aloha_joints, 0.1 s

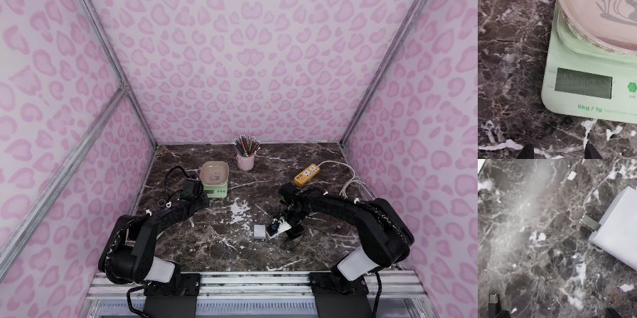R joints 32 92 50 -50 -24 -88, 172 -115 51, -24 35 -91, 87 50 -4, 65. L joints -14 84 36 -6 -4 -22, 333 233 54, 57 -8 -81, 11 -98 17, 36. Camera -119 50 885, 64 1 -77, -1 -100 -1
[-0.244, 1.460, 0.621, -0.106, -0.074, -0.378, 0.40, 0.550, 1.600, 0.877, -0.872, -0.419, -1.540, 0.71]

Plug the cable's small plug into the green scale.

[-0.245, 1.453, 0.616, -0.080, -0.115, -0.381, 0.39, 0.429, 1.515, 0.803, -0.966, -0.531, -1.790, 0.72]
